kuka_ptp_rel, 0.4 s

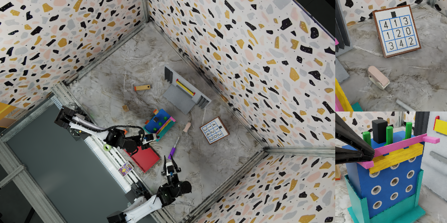R joints -14 60 36 -13 -74 -35, 262 -207 232, 46 87 -17, 89 -46 0, 28. L joints -65 95 69 -1 -33 -16, 287 -88 239, 82 -45 -36, -48 -88 1, 0. Camera 289 -169 1508, 10 12 -99, 76 -65 0

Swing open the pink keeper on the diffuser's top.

R: PTP_REL {A1 1.84, A2 0.38, A3 1.25, A4 -0.98, A5 2.69, A6 0.86}
R: GRIP(27.6)
L: PTP_REL {A1 -2.26, A2 -7.10, A3 -0.37, A4 -7.65, A5 -1.28, A6 -0.81}
